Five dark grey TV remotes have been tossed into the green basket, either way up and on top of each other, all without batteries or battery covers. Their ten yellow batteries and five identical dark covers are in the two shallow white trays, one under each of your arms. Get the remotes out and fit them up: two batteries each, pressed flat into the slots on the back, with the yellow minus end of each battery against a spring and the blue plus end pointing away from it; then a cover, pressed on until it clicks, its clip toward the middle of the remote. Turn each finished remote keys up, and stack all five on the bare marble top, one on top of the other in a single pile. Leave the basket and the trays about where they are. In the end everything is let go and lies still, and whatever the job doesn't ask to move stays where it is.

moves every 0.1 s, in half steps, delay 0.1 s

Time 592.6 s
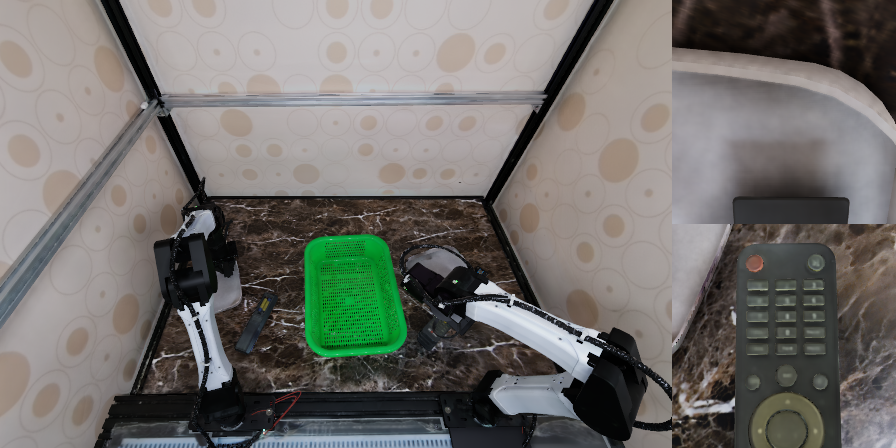C550 R578686335542582539566502425074 L414717379502600494594501534027

L551406458520532503500
L557420456524538504500
L548438471524536504500
L548448473524536504500
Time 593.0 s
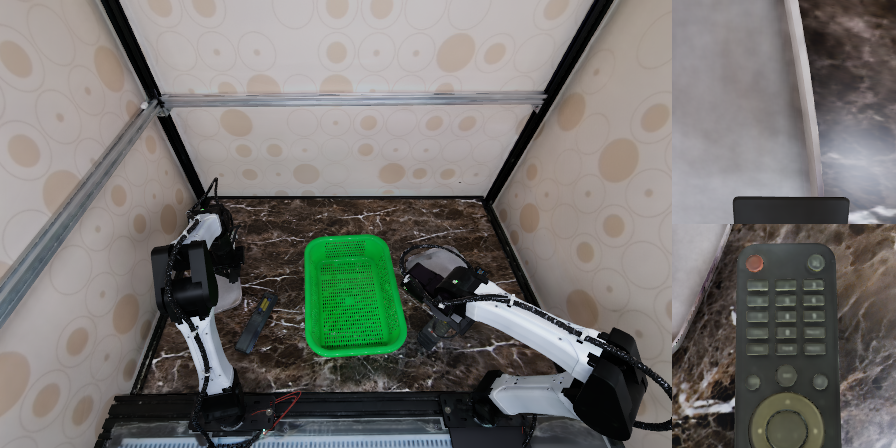C550 R578686335542582539566502425074 L424710368501600494599500516027

L548450475526536502500
L546450475526534502500
L550446476528536502500
L552446478530538500500
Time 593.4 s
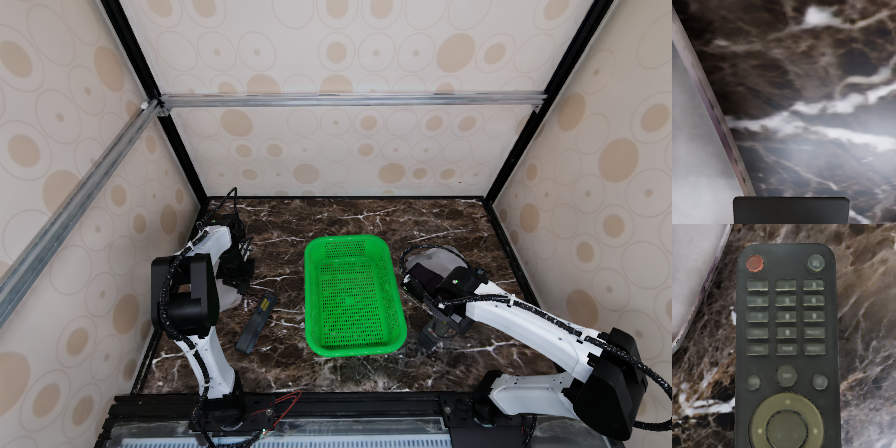C550 R578686335542582539566502425074 L433709360500600497600500498027

L550450478528534500500
L547456481526532500500
L541462489524528498500
L537468491522524498500
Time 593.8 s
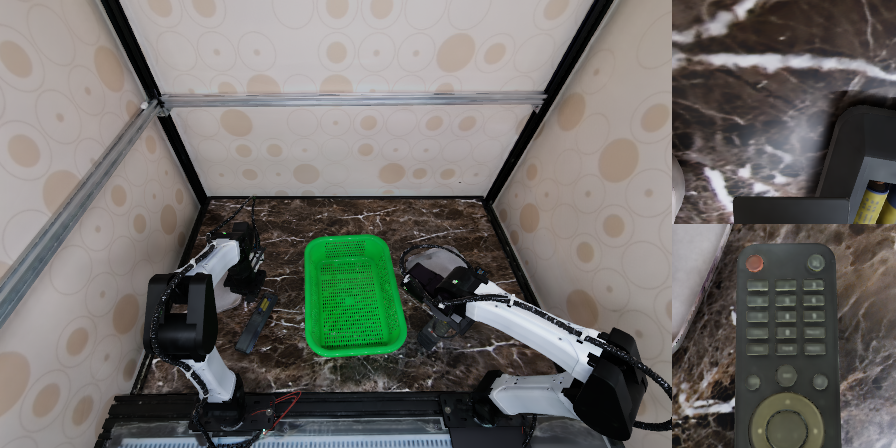C550 R578686335542582539566502425074 L441708352500600502598500480027

L528468498522518498500
L522472506522514498500
L517474511520510497500
L515476513520508497500
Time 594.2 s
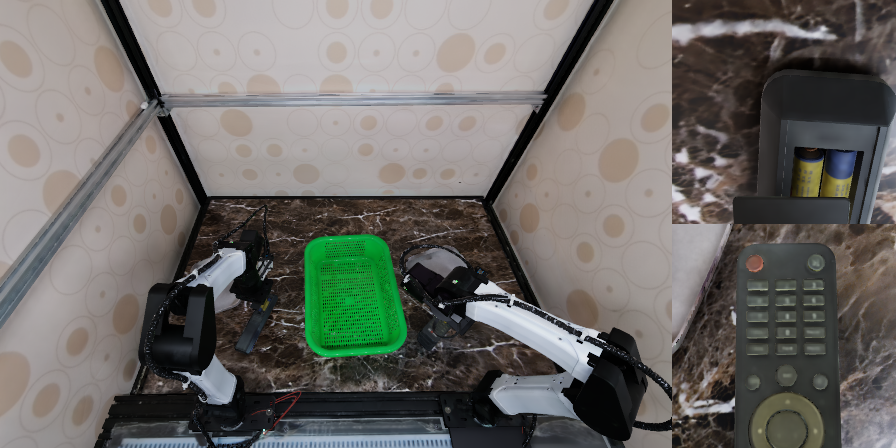C550 R578686335542582539566502425074 L445710348500600503596501472027

L513476513520508497500
L511472515520506495500
L507474519520504495500
L504476522520502495500
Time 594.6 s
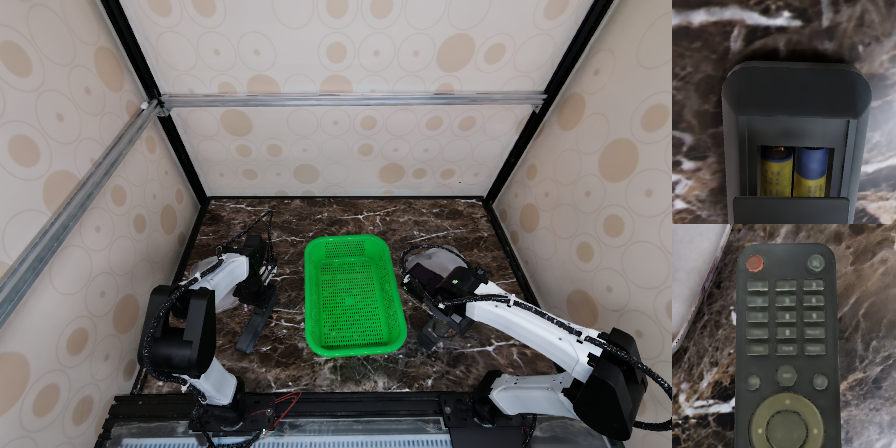C550 R578686335542582539566502425074 L447712347500600504595501469027

L504476524518502497500
L504472524518502497500
L504468526518502497500
L502468522516500497500
